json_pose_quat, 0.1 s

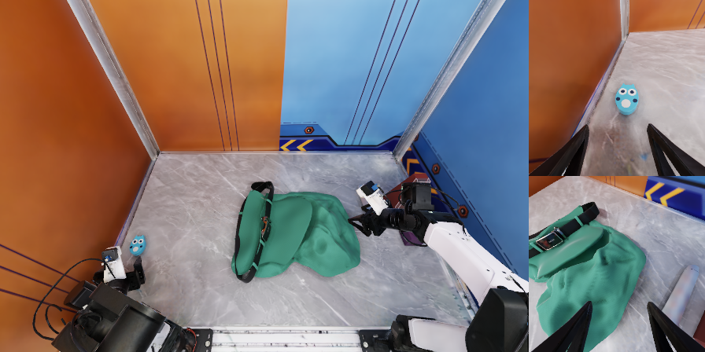R 332 -244 136, 52 50 -69, 65 -76 -6, 73. L 206 501 50, 85 29 -43, 27 -96 -11, 76. Camera -60 57 793, 65 1 -76, 0 -100 0
{"right": {"position": [0.332, -0.244, 0.136], "rotation": [0.162, -0.868, -0.306, -0.356], "gripper": 0.073}, "left": {"position": [0.206, 0.501, 0.050], "rotation": [0.121, -0.842, -0.087, -0.519], "gripper": 0.076}}

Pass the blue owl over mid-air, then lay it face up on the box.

{"right": {"position": [0.316, -0.206, 0.159], "rotation": [0.193, -0.804, -0.372, -0.421], "gripper": 0.074}, "left": {"position": [0.206, 0.502, 0.050], "rotation": [0.120, -0.842, -0.087, -0.519], "gripper": 0.075}}
